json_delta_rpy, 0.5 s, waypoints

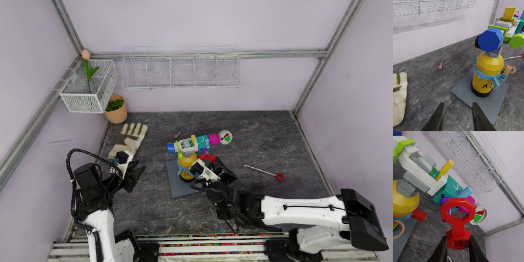R 243 -8 271, 98 9 -15, 17 -66 73, 28. L 255 271 229, 76 -58 -30, -61 -79 -1, 32. Camera -110 67 878, 63 -2 -77, -2 -100 0

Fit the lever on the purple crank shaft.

{"right": {"position": {"x": 5.5, "y": 17.8, "z": -6.1}, "rotation": {"roll": 0.0, "pitch": -1.4, "yaw": 1.4}, "grip": 0.00}, "left": {"position": {"x": 0.1, "y": 0.0, "z": 0.3}, "rotation": {"roll": 0.0, "pitch": -0.1, "yaw": 0.0}}}
